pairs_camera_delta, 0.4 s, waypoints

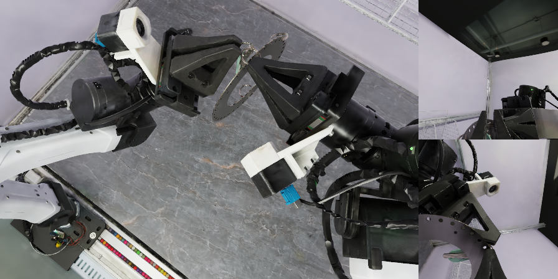R 56 -77 346, -82 -57 5, 16 -32 -93, 2. L 21 -101 348, 70 -19 -69, -7 94 -33, 7. Camera 769, 0 -27 -96

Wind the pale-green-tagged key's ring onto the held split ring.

R: position x=+0 y=-1 z=+2 rotation rx=-0.3 ry=-0.1 rz=-0.3 grip=-2 | L: position x=+1 y=+0 z=+1 rotation rx=-0.1 ry=-0.2 rz=+0.0 grip=-1
